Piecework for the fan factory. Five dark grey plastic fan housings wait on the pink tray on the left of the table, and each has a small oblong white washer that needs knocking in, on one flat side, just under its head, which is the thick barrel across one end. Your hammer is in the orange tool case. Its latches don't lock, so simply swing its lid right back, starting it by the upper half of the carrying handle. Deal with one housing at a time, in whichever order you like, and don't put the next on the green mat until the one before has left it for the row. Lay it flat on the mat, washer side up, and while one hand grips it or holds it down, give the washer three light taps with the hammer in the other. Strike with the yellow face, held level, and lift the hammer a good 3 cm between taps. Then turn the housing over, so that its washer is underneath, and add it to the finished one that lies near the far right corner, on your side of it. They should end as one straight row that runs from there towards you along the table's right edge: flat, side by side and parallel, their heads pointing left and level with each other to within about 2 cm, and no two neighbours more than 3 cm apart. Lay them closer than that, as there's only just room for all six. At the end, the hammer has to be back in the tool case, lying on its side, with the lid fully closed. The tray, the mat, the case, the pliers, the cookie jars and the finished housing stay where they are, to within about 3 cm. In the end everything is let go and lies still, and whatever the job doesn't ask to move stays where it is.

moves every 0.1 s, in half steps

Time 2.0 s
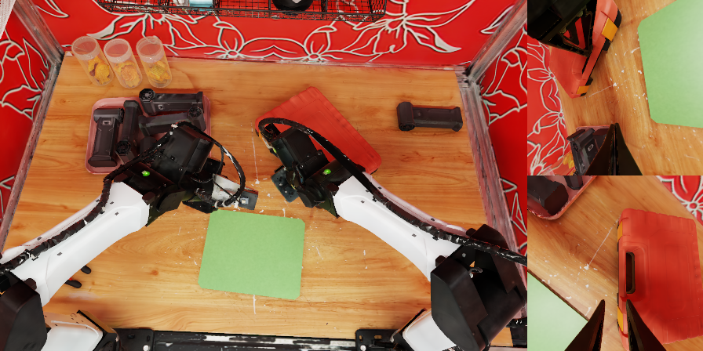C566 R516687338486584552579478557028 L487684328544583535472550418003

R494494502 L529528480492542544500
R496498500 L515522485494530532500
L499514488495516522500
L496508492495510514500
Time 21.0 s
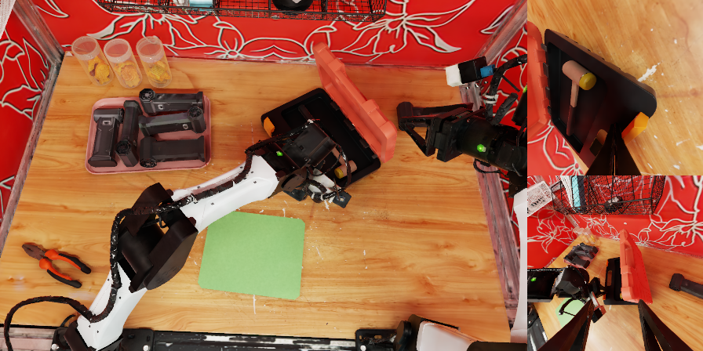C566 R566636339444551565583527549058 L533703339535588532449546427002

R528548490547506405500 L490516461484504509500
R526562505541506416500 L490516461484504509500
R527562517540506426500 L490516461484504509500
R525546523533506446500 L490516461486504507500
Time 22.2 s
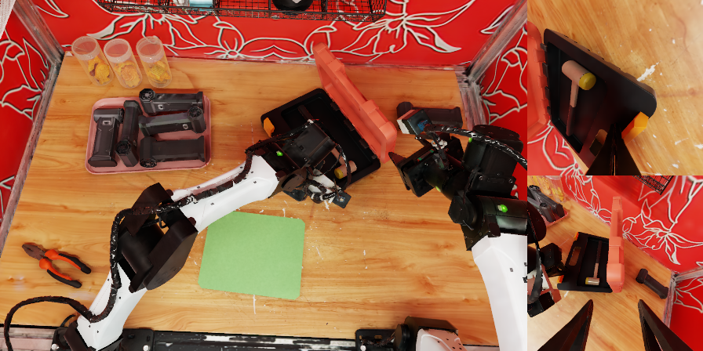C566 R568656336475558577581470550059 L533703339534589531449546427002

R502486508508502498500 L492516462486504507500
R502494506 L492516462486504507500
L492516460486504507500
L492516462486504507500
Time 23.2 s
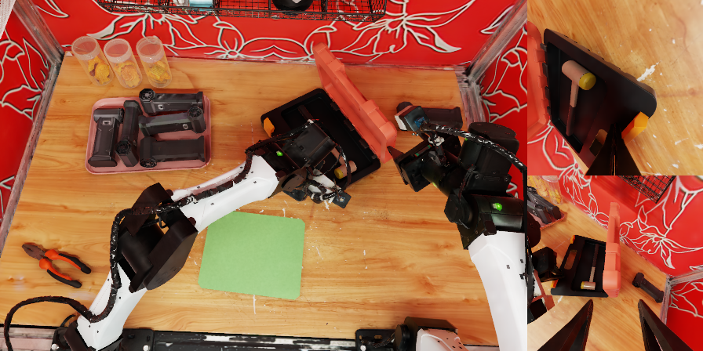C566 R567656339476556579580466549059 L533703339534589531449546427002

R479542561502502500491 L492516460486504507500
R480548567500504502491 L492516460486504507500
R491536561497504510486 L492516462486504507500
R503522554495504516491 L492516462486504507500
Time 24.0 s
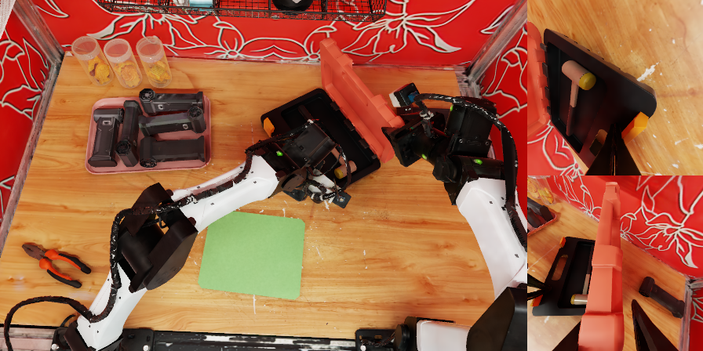C566 R568666354471560574584479550042 L533703339534589531449546427002

R531486522482496541500 L492516460486504507500
R527492519480496543500 L492516462486504507500
R527496517478496543500 L492516460486504507500
R527498515476496543500 L492516462486504507500
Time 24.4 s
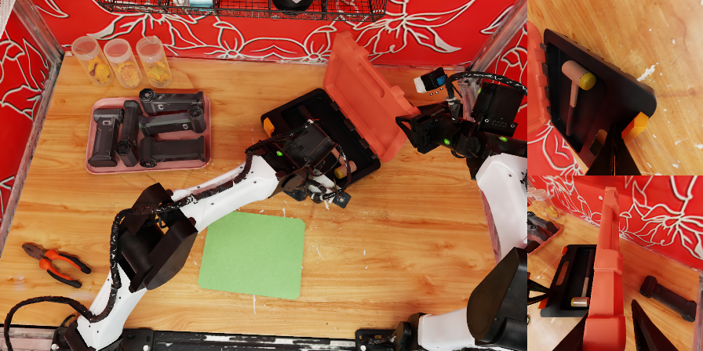C566 R576665359461560570587498550042 L533703339534589531449546427002

R527502515476496543500 L492516462486504507500
R527504513477496545500 L492516460486504507500
R525508511477496545500 L492516460486504507500
R522510507476496543500 L492516462486504507500
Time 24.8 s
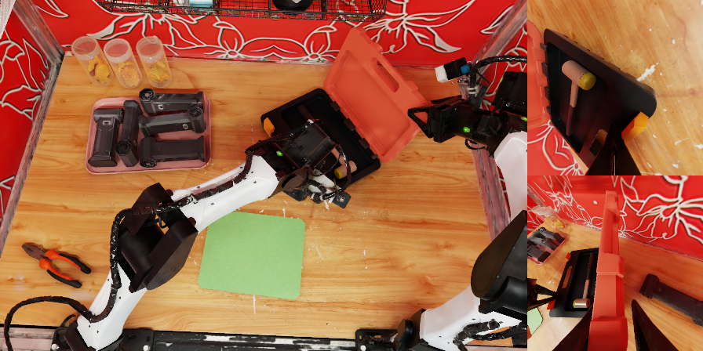C566 R584667365451559564586519548042 L533703339534589531449546427002

R514508503480496537500 L492516462486504507500
R508506500482496533500 L492516460486504507500
R501498490487496523518 L492516462486504507500
R505494486491498515518 L492516462486504507500
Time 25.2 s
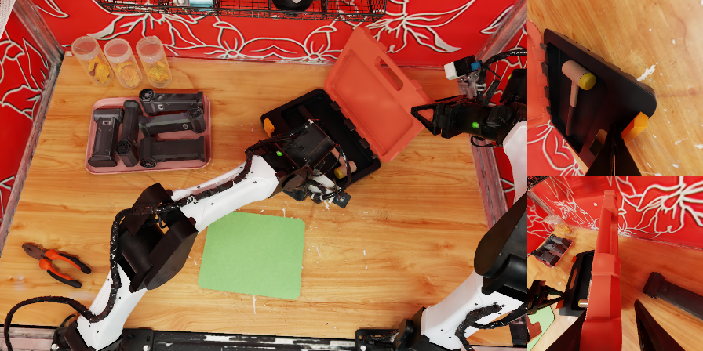C566 R586668366444557560583531547054 L533703339534589531449546427002

R510480467494498508510 L492514466488504507500
R516466455498498506500 L494514472490502505500
R529446442 L495502480492502504500
R534426432504496504500 L495490488496502502500
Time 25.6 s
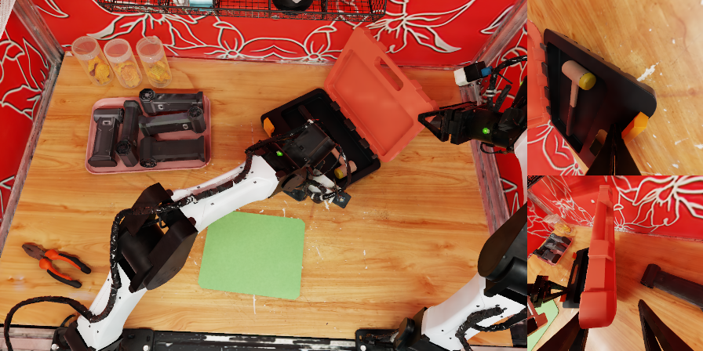C566 R591667361445559559583532545059 L533703339534589531449546427002

R530424436504494504500 L494462492496500502506
R523430443502494506500 L494434496496500502506
R499450448494492504500 L472408504494494498511
R479464447486492505500 L461388518495490490509
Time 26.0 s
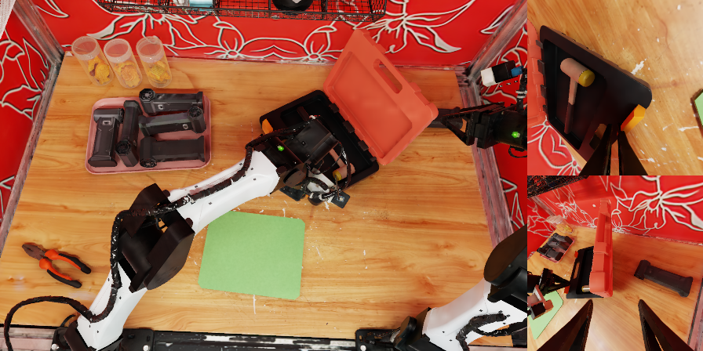C566 R597660355446560560584531545059 L530701337529592527447539424012

R446466431472492498490 L426386534491482482514
R427462416459492488490 L393378550487474477510
R399470410447490475487 L367378562486466473515
R383482408438490463493 L370384567490464468510
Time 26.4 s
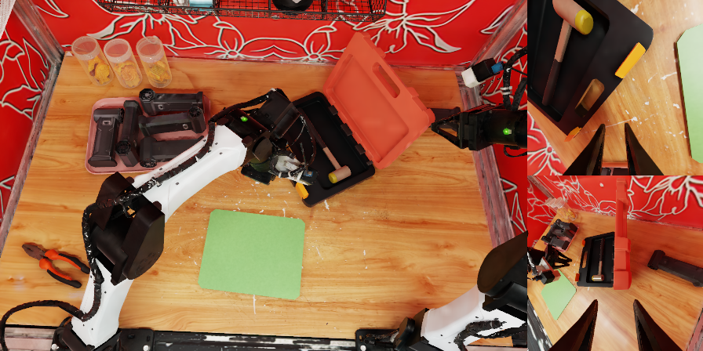C566 R585655348449573546583530546045 L508696343523596516460525412030

R378522429435494456493 L380392569494466464515
R387556450435498450500 L388400568496468464510
R405588485443502447500 L386410569496468464513
R423604516453504445500 L382414571498468466508
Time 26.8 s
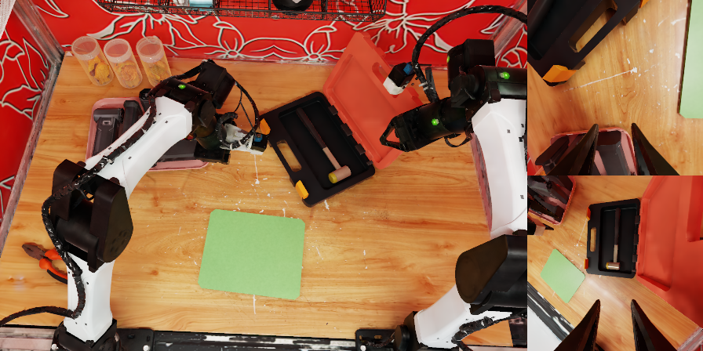C566 R561662344466592520584520550040 L483693352526596506482511402048

R442622541461506446500 L382418577500468466505
R451624555471506448500 L382420583502470468500
R463608560481506455500 L383440587502472470500
R469592562488504461500 L378464581499474474500
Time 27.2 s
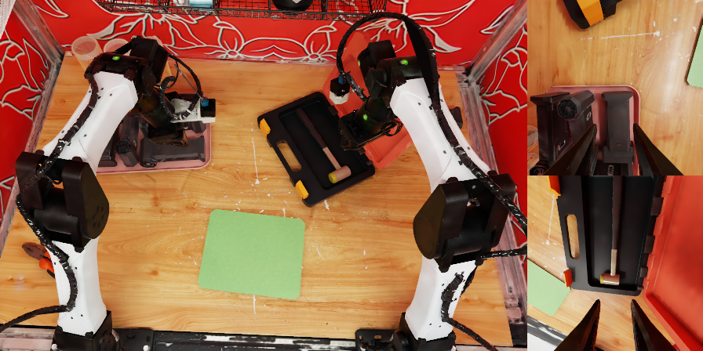C566 R549680352487599506585508552040 L462689361533594504503503400050

R484562545492504470500 L388474572499476478500
R494542528493504478500 L398472568503478480500
R506520506493506486500 L433462560511486483500
R510506495494506492500 L459456552517494487500
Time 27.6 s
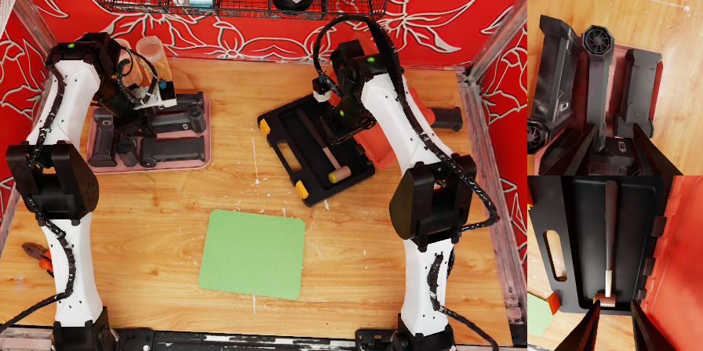C566 R545689361497600507585499553040 L441693370538592499520490403050

R513504487492506494500 L488450543521500489500
R511504485492504496500 L504448538524504491500
R509504485490504497500 L508450534524504493500
R509504485490504497500 L508450538528504494500
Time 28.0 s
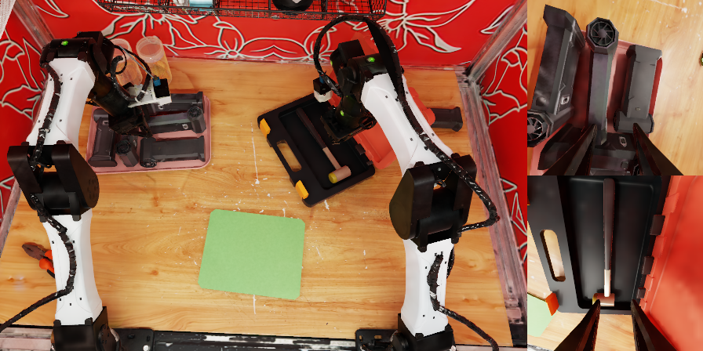C566 R545689361498600507585498552040 L438693370540591497522487403050

R507504488492504496500 L508452540528504494500
R505506488492502498500 L508452542530504494500
R503506490494502498500 L506454540528502494500
R502504496 L506460534524502497500
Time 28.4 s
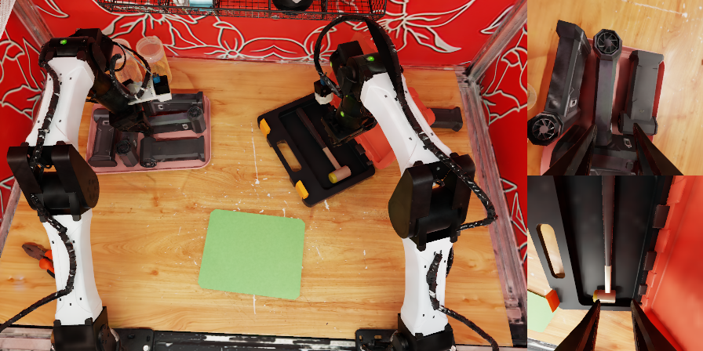C566 R546690359500600503586499551040 L439692372542591501520491402050

L503464524518500499500
L501468514514500499500
L498476506508500500500
L500488500
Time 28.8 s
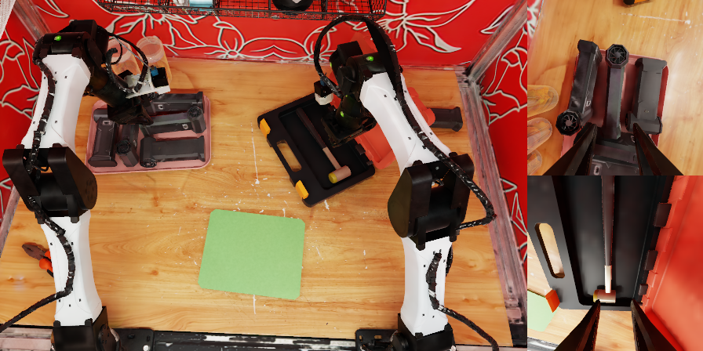C566 R546690359500600502586499551040 L439686375543590508520499402050

L500504496
L500510496
L498510496
L500510496
L500510496
L500508496
L498508496
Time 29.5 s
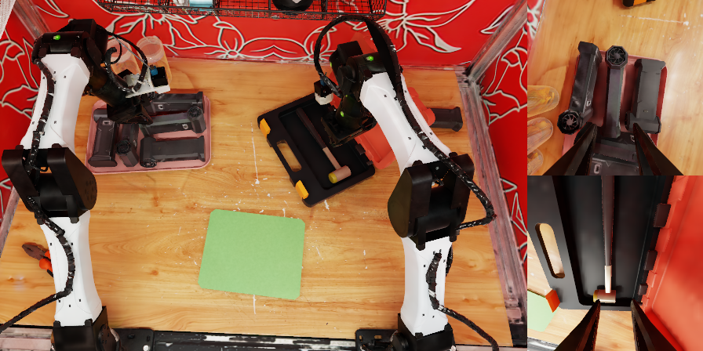C566 R546690359500600503586499551040 L439686375543590508520499402050

L498508498
L500508500
L500508500
L500510500
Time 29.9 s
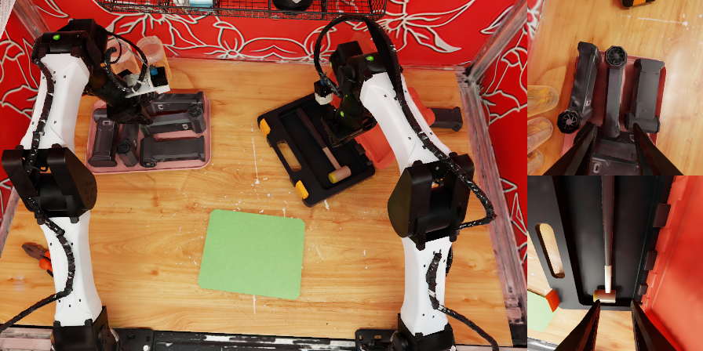C566 R546690359500600503586499551040 L439686375543590508520499402050

L498510500
L498510500
R498506500 L498514502500502502500
R494514500500502500500 L498516506502506502500
R490534499500506500500 L501528510504512502500
R486556493496510500500 L501540514504516502500
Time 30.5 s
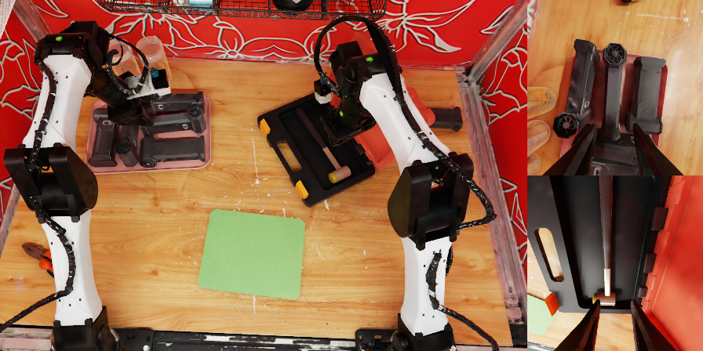C566 R545692360500600503587499549040 L439689375543590506517498401050

R483574487494510498500 L507548518504514502500
R481578491496508498500 L511548517504512502500
R486574495498506500500 L515540515502508500500
R494568496 L521538509
